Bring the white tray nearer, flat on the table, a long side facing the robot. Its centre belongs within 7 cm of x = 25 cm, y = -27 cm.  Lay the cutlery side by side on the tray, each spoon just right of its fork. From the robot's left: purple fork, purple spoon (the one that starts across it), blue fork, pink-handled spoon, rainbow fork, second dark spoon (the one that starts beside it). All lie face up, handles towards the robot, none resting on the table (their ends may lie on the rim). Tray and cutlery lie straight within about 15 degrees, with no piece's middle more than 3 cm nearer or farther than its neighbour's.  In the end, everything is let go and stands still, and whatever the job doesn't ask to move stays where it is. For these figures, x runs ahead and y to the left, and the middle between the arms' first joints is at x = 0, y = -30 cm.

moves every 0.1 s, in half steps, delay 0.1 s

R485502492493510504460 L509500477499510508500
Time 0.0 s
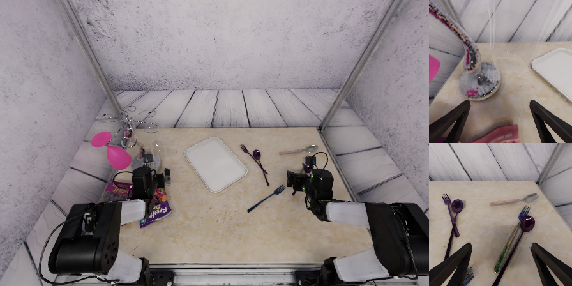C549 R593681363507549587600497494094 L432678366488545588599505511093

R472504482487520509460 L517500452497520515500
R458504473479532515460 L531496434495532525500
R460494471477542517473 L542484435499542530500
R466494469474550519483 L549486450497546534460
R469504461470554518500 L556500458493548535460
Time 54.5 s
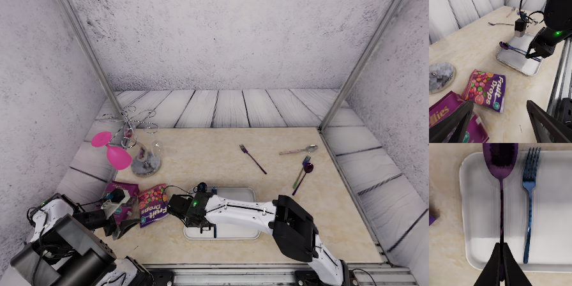C549 R486692317498595530600502500006 L428664315567557547558500418083

R514534501502502493495
R516532500502502493495
R516532500502502493495
R517532499502502493495
R517526499502502493495
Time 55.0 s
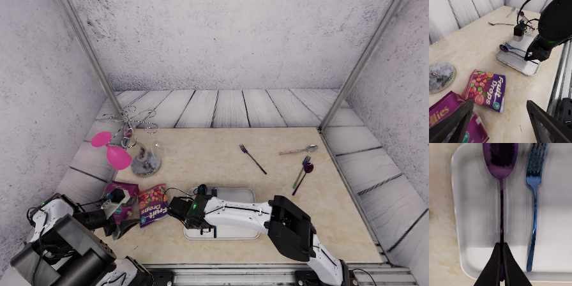C549 R486695317498595530600502500006 L428664315567557547558500418083

R517520499502502493495
R516516500502502493523
R517516499502502493523
R517516499502502493516
R516514497502502493500
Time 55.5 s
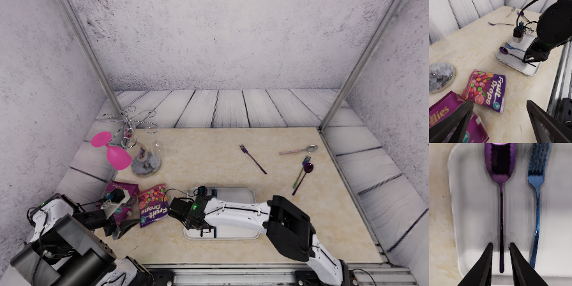C549 R486697318499595531600502500027 L428664315567557547558500418083

R512508498
R506504498
R505504496
R503502497
hold
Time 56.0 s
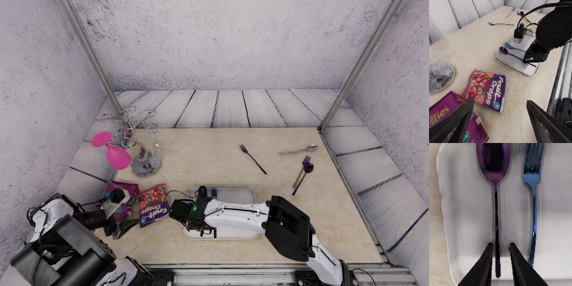C549 R487698317501595531600500499027 L428664315567557547558500418083

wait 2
R502476499
R500452500
R500434500
R493420504
R494422502
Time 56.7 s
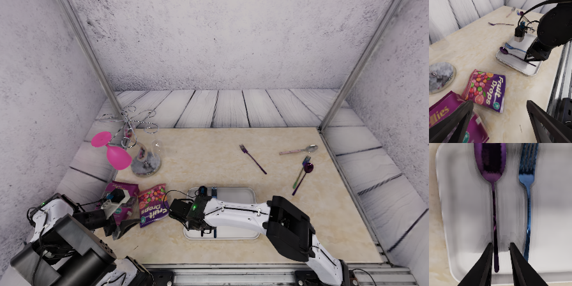C549 R488695317503595531600497499027 L428664315567557547558500418083

R496426501
R515430524502496506500
R532430546504490507500
R534432550505488509500
R543442566503486510500
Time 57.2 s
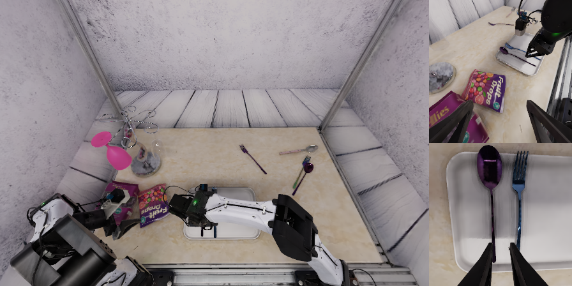C549 R492689320505595530600495501027 L428664315567557547558500418083

R538454570505482512500
R541466573505478512500
R525466557505480512500
R521462558505480515500
R521460561506478516500
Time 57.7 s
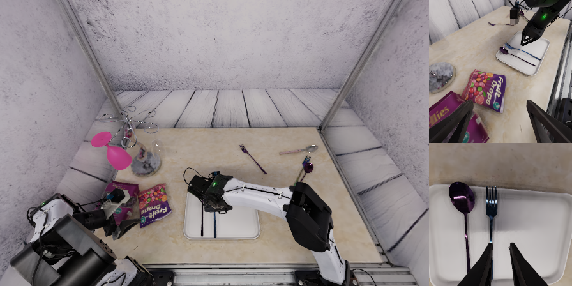C549 R504688333505595531600493506027 L428664315567557547558500418083

R532462568506476516500
R522460560506480516500
R522460563506478516500
R521462564509476516500
R530464569507474515500
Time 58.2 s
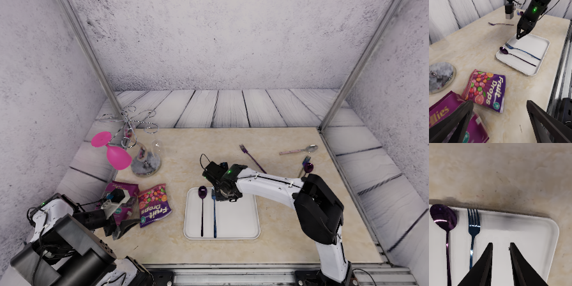C549 R513689343501595531599494515027 L428664315567557547558500418083

R522462560507478515500
R522460563509478516500
R523460564509476516500
R529460570509474516500
R522458563510478515500
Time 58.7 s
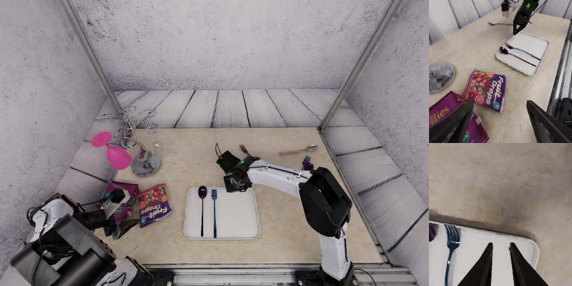C549 R523690355498595530597495522027 L428664315567557547558500418083

R523460564510476515500
R523462567512474514500
R528462573511474517500
R520464567512478514500
R521464571512478514500
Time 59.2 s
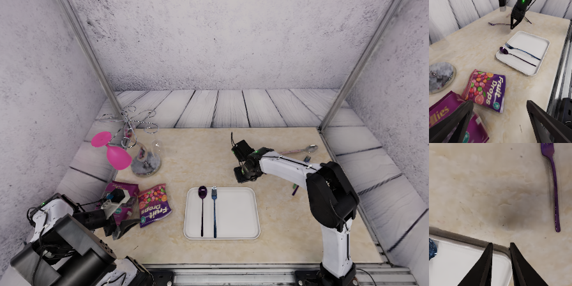C549 R533690364494595530596497529027 L428664315567557547558500418083

R518468577512474514500
R523474586512472514500
R521480571510478512500
R524482571509478511500
R521478571510476512500
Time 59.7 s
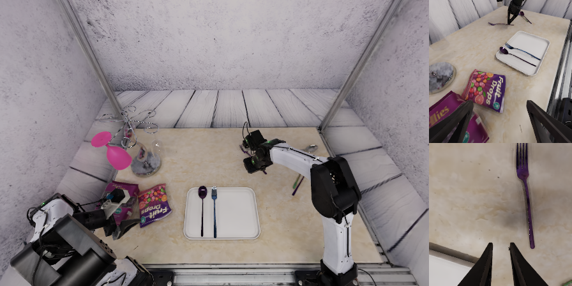C549 R543689376491595531593497536027 L428664315567557547558500418083

R521476574510476512500
R525478566509478511500
R512478545508482509500
R501484536506482508500
R496488532505484509500
